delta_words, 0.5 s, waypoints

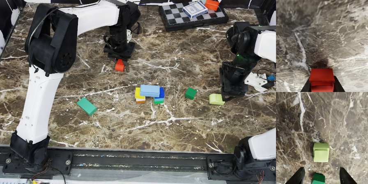R 289 620 376, 0 100 0, -13 0 -99, 54. L -66 670 539, 0 100 0, 96 0 -28, 30. Camera 689, 0 86 52, 100 0 0

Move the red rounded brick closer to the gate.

R left 1 tipaway 0 open 1 L right 6 up 35 near 23 tipnear 1 cw 11 tipleft 1 close 30
